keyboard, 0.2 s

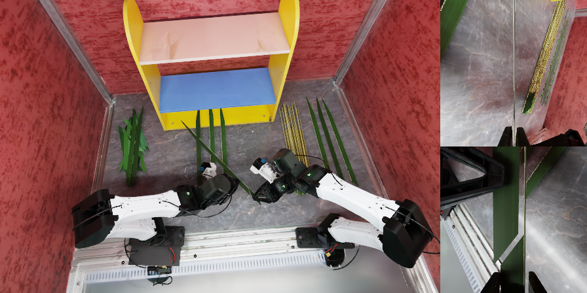R 112 865 275, -67 74 -8, 55 58 60, 21. L 37 855 322, 60 59 54, 48 -81 35, 2. Camera 968, -2 88 48, 100 2 0

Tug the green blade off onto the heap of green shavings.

R> x21 L> a12 r15 s10 x2
